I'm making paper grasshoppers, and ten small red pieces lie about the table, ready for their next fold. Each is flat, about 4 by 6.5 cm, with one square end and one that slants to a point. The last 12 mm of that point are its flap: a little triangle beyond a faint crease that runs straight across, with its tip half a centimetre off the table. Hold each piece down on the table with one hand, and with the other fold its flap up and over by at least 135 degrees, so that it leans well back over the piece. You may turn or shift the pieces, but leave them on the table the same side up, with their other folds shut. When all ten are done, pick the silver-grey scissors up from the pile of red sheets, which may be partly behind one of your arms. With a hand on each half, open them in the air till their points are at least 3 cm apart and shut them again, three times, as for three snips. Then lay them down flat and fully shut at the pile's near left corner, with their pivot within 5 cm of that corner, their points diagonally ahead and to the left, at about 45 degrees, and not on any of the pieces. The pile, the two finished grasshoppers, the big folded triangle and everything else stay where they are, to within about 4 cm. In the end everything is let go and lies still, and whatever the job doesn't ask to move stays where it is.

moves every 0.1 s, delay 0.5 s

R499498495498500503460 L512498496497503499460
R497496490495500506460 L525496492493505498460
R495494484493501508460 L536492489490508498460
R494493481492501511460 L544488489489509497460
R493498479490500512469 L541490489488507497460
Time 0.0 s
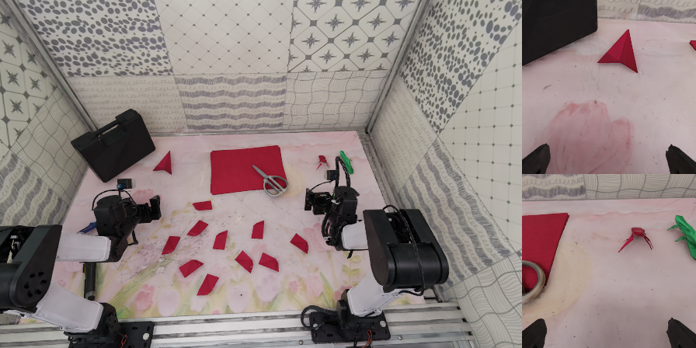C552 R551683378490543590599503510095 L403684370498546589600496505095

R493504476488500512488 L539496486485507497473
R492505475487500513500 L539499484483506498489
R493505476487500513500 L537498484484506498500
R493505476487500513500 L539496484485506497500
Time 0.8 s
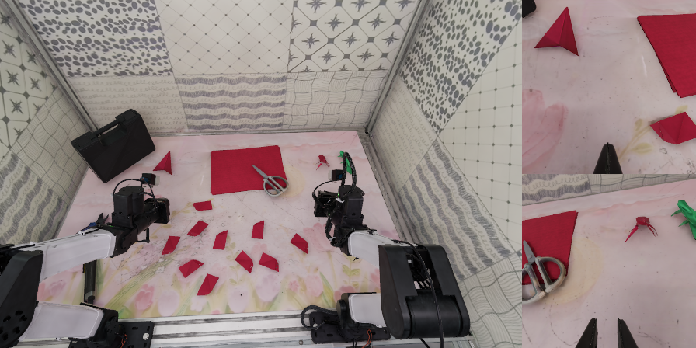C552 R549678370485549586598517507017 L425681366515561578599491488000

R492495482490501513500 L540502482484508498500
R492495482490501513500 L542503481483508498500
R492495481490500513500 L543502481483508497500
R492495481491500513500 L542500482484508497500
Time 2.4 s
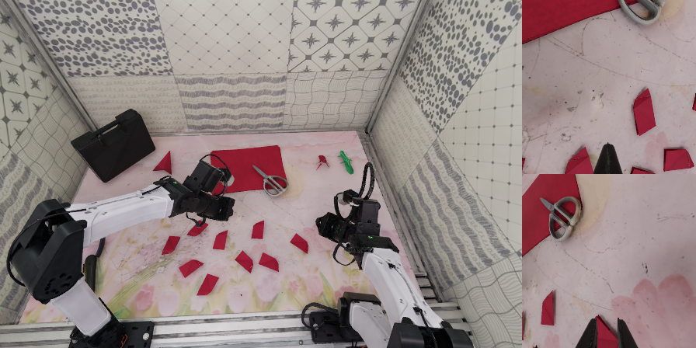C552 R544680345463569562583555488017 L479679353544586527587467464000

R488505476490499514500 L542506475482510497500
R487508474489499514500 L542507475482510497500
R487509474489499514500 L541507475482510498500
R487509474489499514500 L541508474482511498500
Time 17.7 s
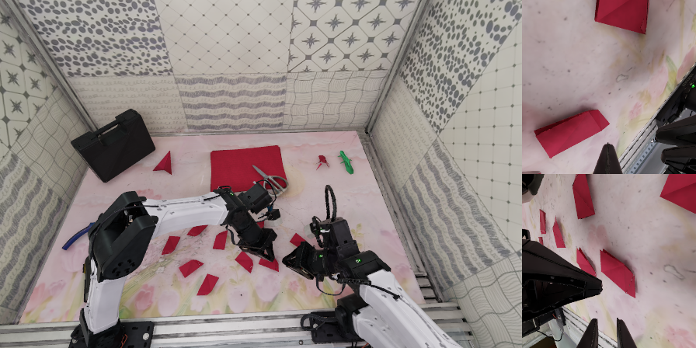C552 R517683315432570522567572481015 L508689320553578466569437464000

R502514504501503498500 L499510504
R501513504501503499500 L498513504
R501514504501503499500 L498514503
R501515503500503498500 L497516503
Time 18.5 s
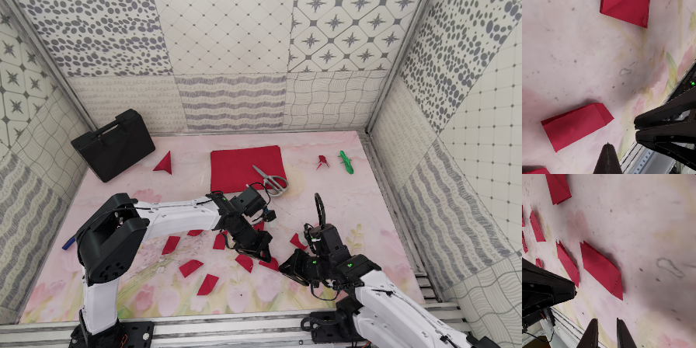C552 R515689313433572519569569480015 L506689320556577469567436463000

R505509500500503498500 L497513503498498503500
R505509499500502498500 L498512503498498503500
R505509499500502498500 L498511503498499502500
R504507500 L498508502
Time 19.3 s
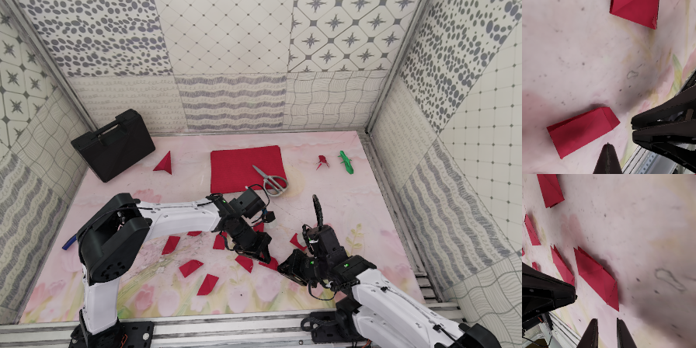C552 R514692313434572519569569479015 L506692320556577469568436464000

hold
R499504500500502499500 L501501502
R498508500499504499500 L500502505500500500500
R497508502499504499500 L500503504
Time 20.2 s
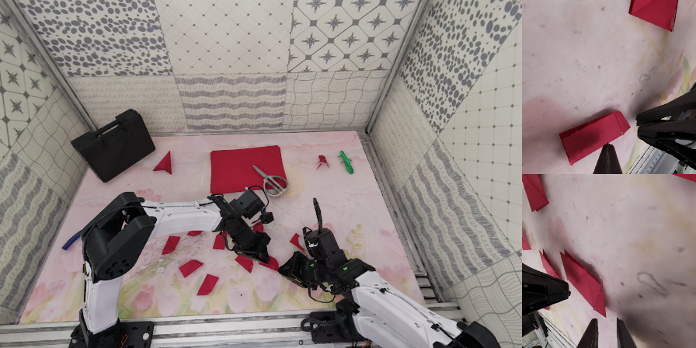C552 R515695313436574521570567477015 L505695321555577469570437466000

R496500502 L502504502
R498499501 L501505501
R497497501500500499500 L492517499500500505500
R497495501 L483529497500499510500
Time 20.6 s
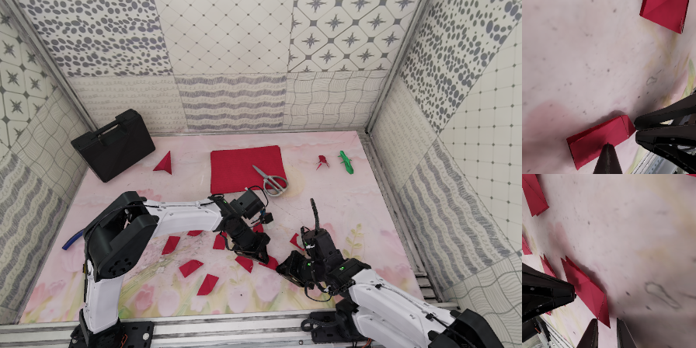C552 R513696314435573522569568476015 L505696321555578468570437466000

R497495501 L481529496499499511500
R495491503500499501500 L478533494499499513500
R492487504501498503500 L475537493498499515500
R489482506502497504500 L476535493498499514500
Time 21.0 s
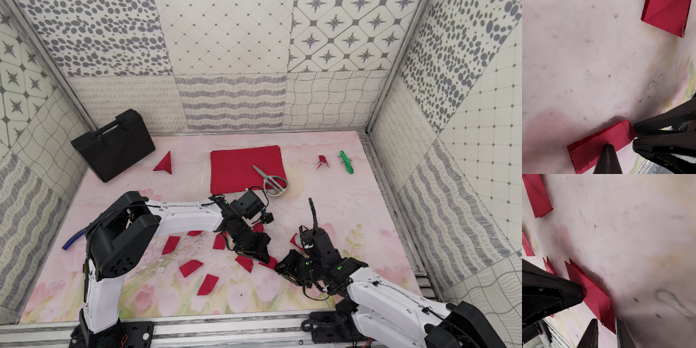C552 R512696315435573523568569476015 L505697322555577469570437466000

R485478509503497505500 L478533493498499513500
R482476510503497506500 L478533492498499514500
R480474512504496507500 L478534491498499514500
R481475511504497506500 L479533492498499514500
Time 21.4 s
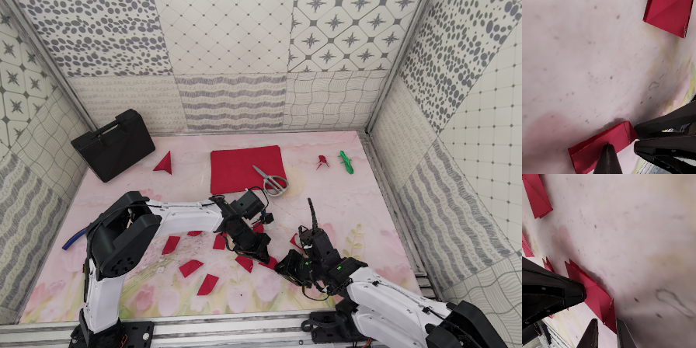C552 R512696315436573523569568476015 L505697322556577469569436466000

R483476511504497505500 L480531493499499513500
R491481506502499502500 L479531494499499513500
R502487501499501499500 L478531495499499514500
R508495494497501499500 L478531495499499513500
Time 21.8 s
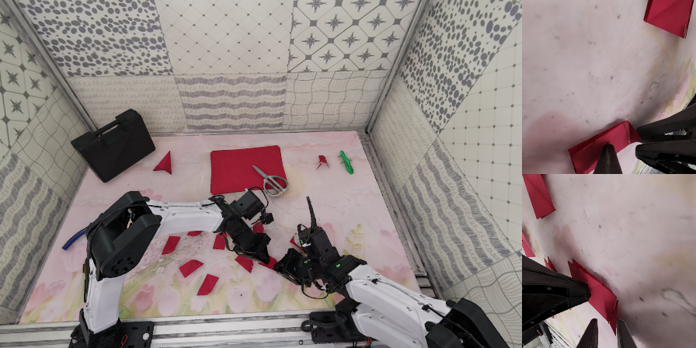C552 R511695315436574522569567475016 L505697322556577469569436466000

R512500492497501499500 L479530495499499513500
R511504491496500500500 L480529495499499513500
R510508488495498500500 L480529495499499513500
R508509486495497500500 L480529495499499513500
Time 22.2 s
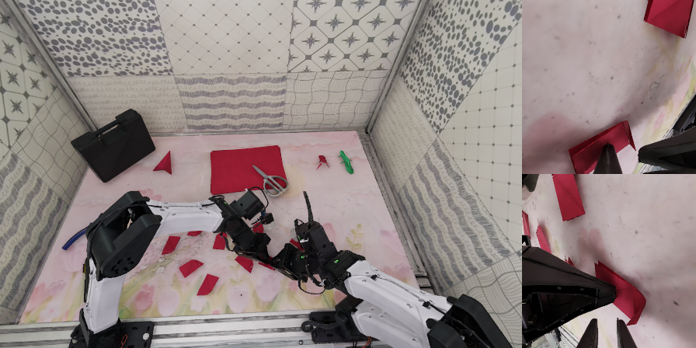C552 R508690317434572523568570477016 L505697322556577469569436466000

R505506487496496500500 L480528495499499512500
R502503490498496500500 L481527495499499512500
R500502492498497500500 L482526495499499511500
R499504495499497499484 L483525496499499511500
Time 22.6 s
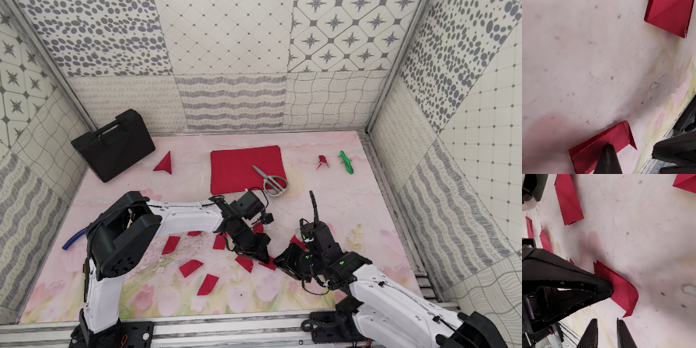C552 R511689317435572525567570475016 L505697322556577469569436466000

R499506498500497497484 L484524496499499510500
R499505499501498497495 L484524496499499510500
R499503500502498498500 L484524496499499510500
L484524496499499510500
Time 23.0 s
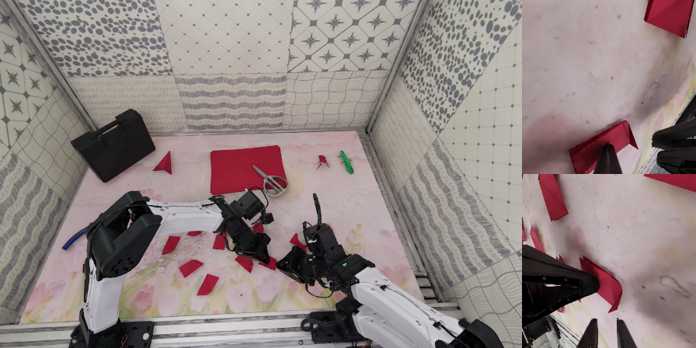C552 R513691315435572523567569474016 L505697322556577469569436466000

L484524496499499510500
L484524496499499510500
L484524496499499510500
L484524496499499510500
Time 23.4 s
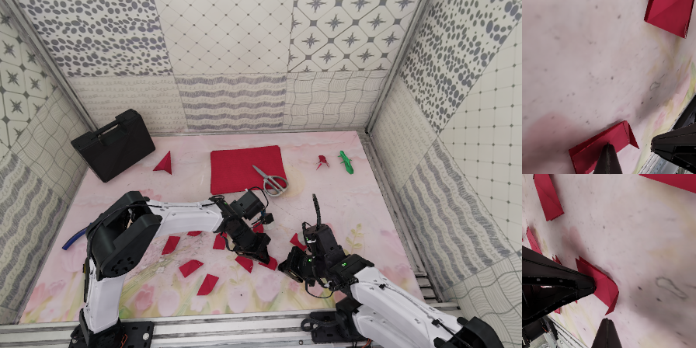C552 R513692315436573523568568474000 L505697322556577469569436466000

L484524496499499510500
L484524496499499510500
L484524496499499510500
R498503502 L481528495499499512500
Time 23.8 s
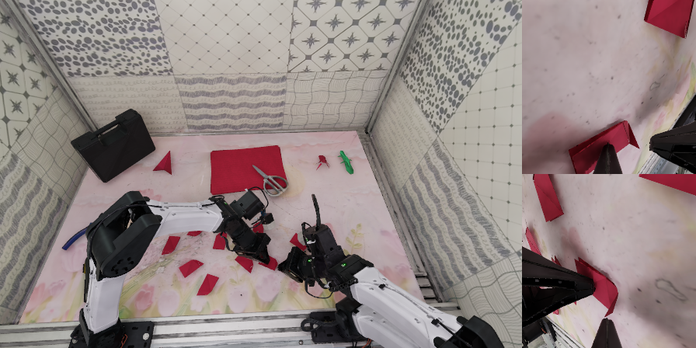C552 R513692315436573523569568475000 L505697322556577469569436466000

R495505503 L478532494499499514500
R494505504 L476534494499499515500
R493503505 L475536493499499516500
R493501507 L476534493499499515500
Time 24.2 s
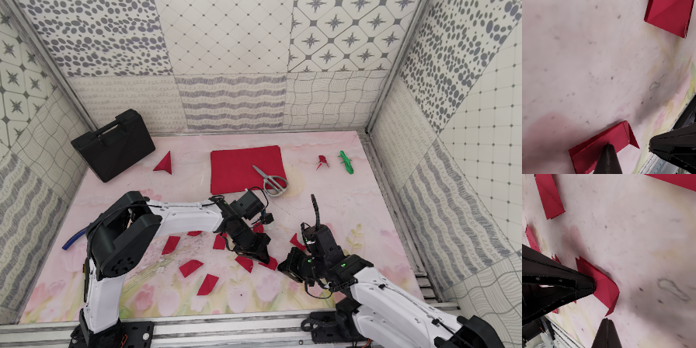C552 R513692315436573523569568476000 L505697322556577469569436466000

R493500507 L478532494499499514500
R494501507 L477533494499499514500
R496501506500503501500 L476535493499499515500
R498503505499503500500 L477533493499499514500
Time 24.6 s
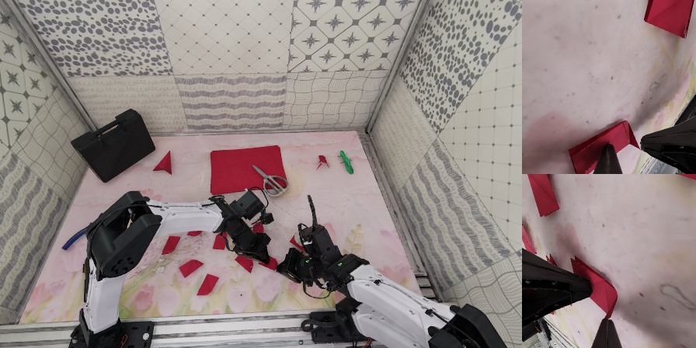C552 R512694315436574521571567477000 L505697322556577469569436466000

R500505504499503499500 L478532493499499514500
R501506504499503499500 L477533493499499515500
R501506504499503499500 L476534493498499515500
R502506503499504499500 L477533493499499515500
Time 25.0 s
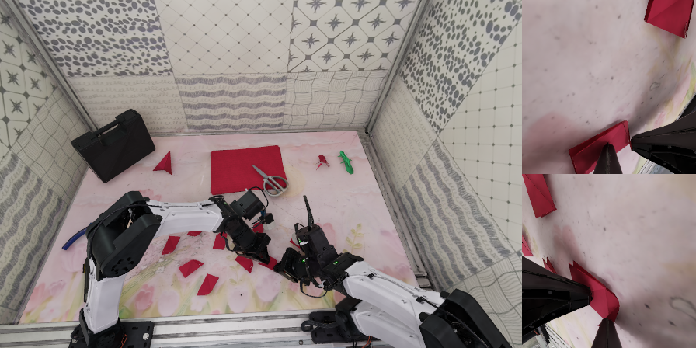C552 R510695316437575521571567477000 L505697322556577469569436466000

R503505503499504498500 L479531494499499514500
R500495504500503500500 L483526495499499511500
R497484505501502502500 L487520497500499508500
R496472504501502501516 L494497498500500504500
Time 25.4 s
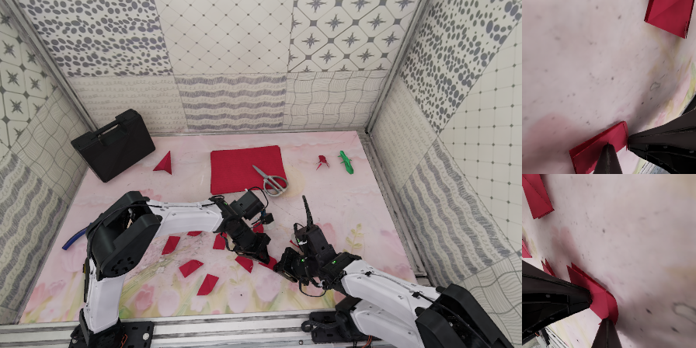C552 R510696316437575520571567476000 L505697322556577469569436466000

R496462502500501501516 L501473499500501500500
R497469501499501501513 L500474499
R501485498497502499500 L500477499
R504501494494502497500 L500482498
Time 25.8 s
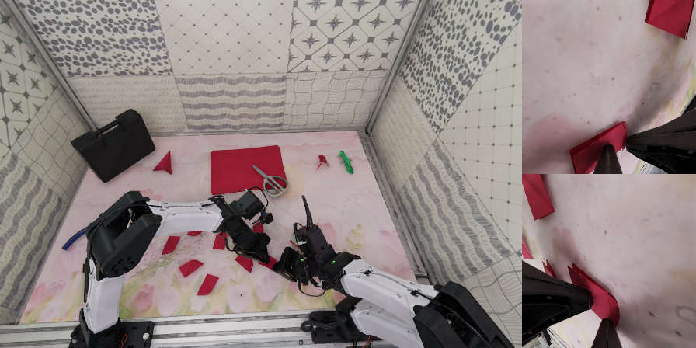C552 R510696316436574521570567476000 L505698322556577469569436466000

R503501496495502498500 L500485499
R502499499496502499500 L501485500
R500497501497502500500 L502486501503501498500
R500496502 L502489501502501498500
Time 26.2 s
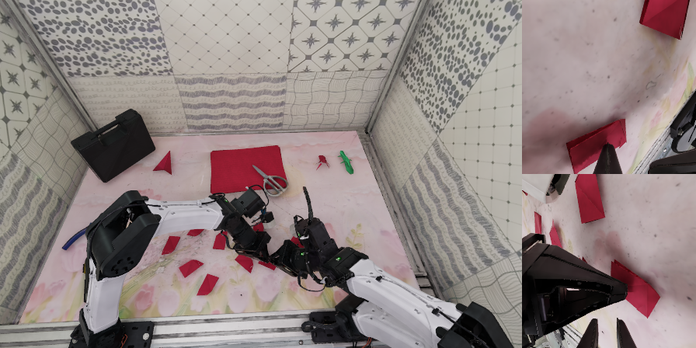C552 R508686318434571525568570480015 L505696322555577468570437467000

R499495503 L501495501
R499497502
L500503499
L500503499
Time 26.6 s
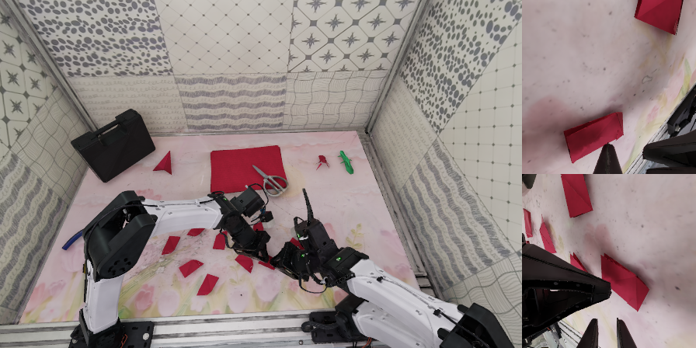C552 R509687317436574522570567477015 L505693322554578468570437467000

L500502500
L500503500
L500502500
L500502500
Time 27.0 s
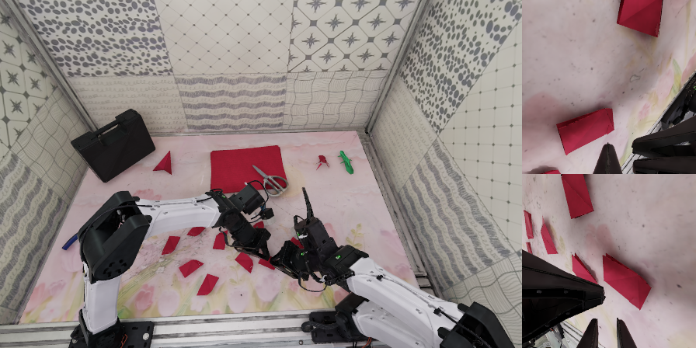C552 R509687317436574522570567475015 L505691322555577469569437466000

L500502500
L500502500
L500502500
L500502500
L500502500
L500502500
L500502500
L500502500
L500502500
L500502500
R492497497502505502500 L490498501500498500500
R485495493502509503500 L479494502500496500500
R476498489503515505500 L465493503500494500500
R478506490503522505500 L459488506501493499500
R485512495501524503500 L465485508503493497500
R489511504502526504500 L472489506503495497500
R491510509503526504500 L477495503502496498500
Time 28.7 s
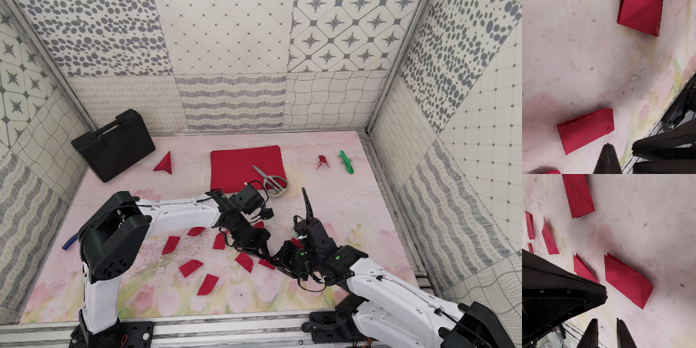C552 R507685316435573522569568475015 L504691322555577469570437466000

R497510509503521503500 L483497502501497498500
R501511511503516503500 L489499501
R505511514503512503500 L495500501
R505513511503508501500 L498500500
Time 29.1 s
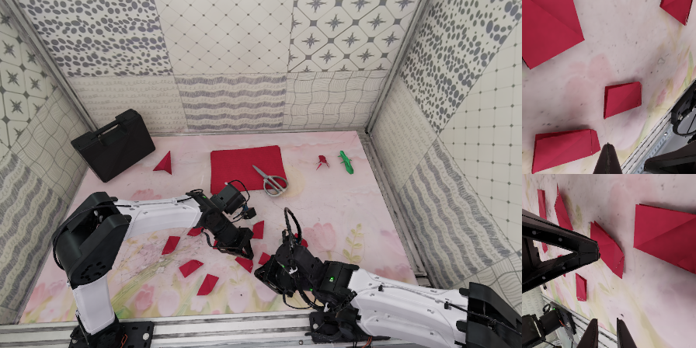C552 R497685308433569528563572473015 L492691323556578472573437472000

R505515508502506500500 L499500500
R505510507502505500500
R506511507502504500500 L498501499
R506511507502504499500 L497503498
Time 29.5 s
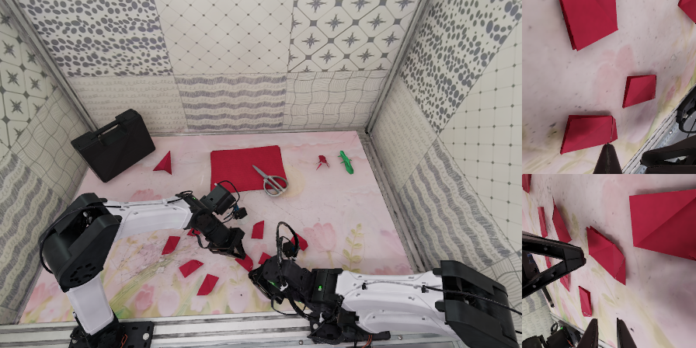C552 R493688308436568537557574464015 L487692323557578474574438474000

R507513506501504498500 L497505498
R507512504501503498500 L497505498
R508510504501503498500 L497505498
R509509503501503498500 L497505497
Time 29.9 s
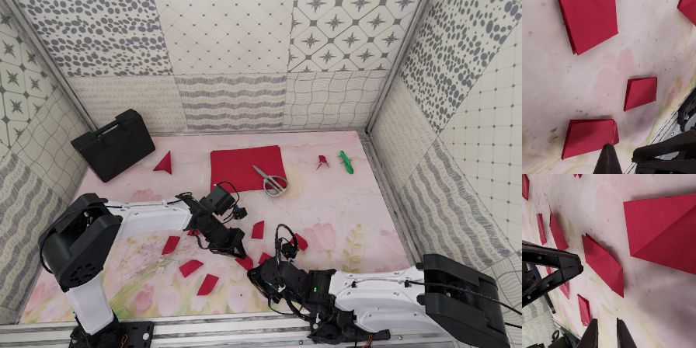C552 R492690310436566539555575463015 L488692324558578475573437473000

R510510502501503498500 L496504497
R510510501501502497500 L496504497
R511510501501502497500 L496504497
R511509501501503497500 L496504497
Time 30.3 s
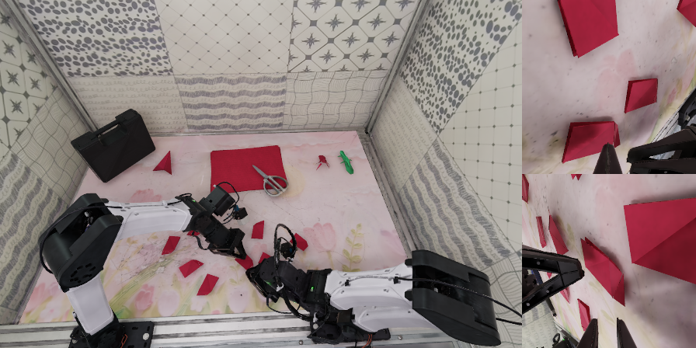C552 R491691311436566540554575463015 L488693324559577476572437472000

R511509501501503497500 L497503498
R510508501501502497500 L498501499
R505504502
R502501502
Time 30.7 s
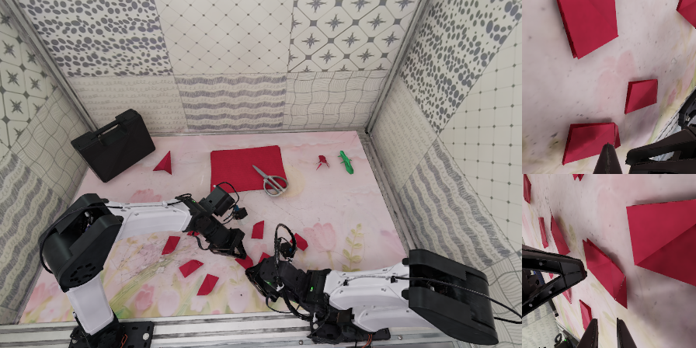C552 R491691311436565541554576463015 L488693324559577476572437472000

hold
hold
hold
hold
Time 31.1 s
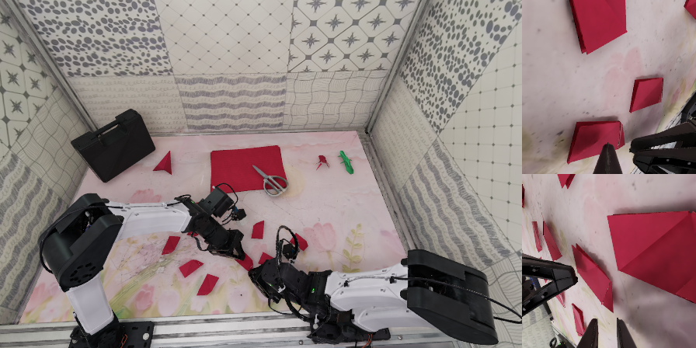C552 R493694311438566542555575463015 L487694323559577476573437473000

hold
R500504499499502499500 L500501500
R500508499499504499500 L501502500
R499508501499504499500 L501503500
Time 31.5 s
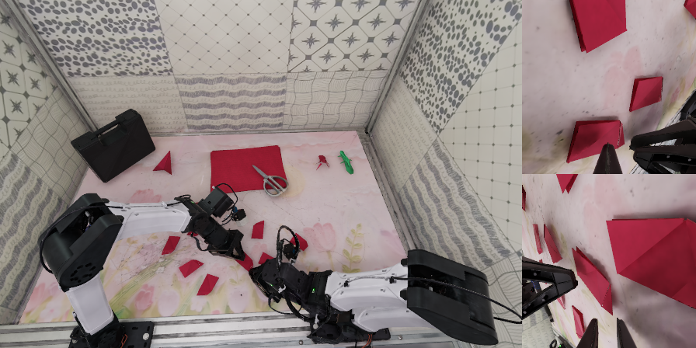C552 R494694312438566543554575463015 L487694323559577475572436473000

R496504502499503500500 L501504500
R496502503 L500504500
R496502503 L500504500
R496502503 L501504500
R496501503 L501504501
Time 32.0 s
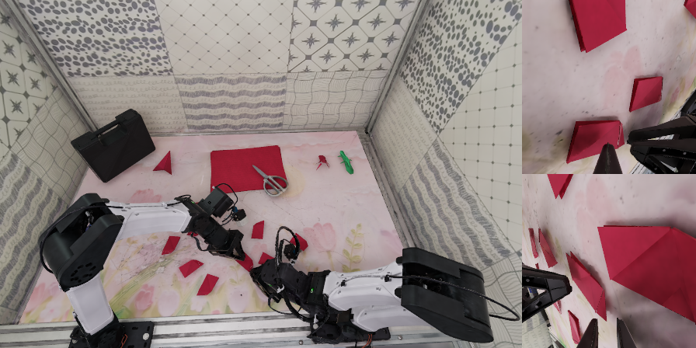C552 R494695312440567544555574462015 L487694323559577475572436473000

R497501502 L501505501
R497501500498499500500 L501506501
R496498499499499500500 L492516498500499506500
R494495500499499501500 L484526495499499511500
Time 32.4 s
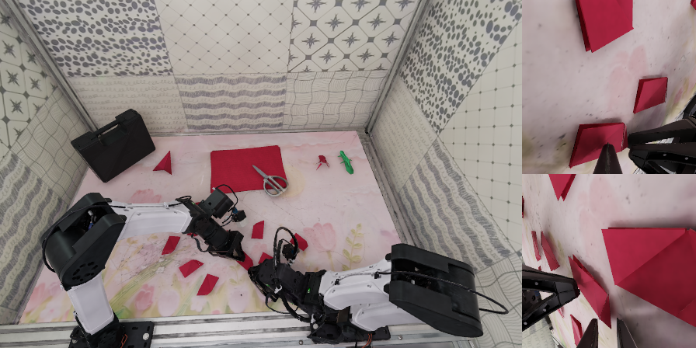C552 R493695313440566546554575461015 L487696323559577475572436473000

R492489503501499503500 L480529493498498514500
R489483506502500504500 L477532491497498516500
R486477510503500506500 L478530491497499515500
R483471513504501508500 L480528491497499514500
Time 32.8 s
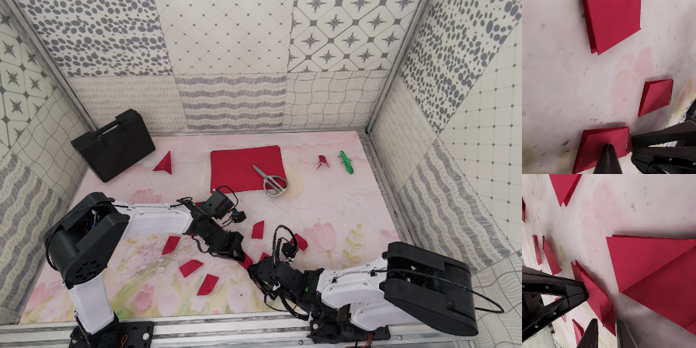C552 R492695315441566546553575460015 L487697323559577475572436474000

R481468515504501509500 L480529490497499514500
R478466515505500510500 L479529489497499515500
R479468514504500509500 L480528490498499514500
R481472510503499508500 L481527492498499513500
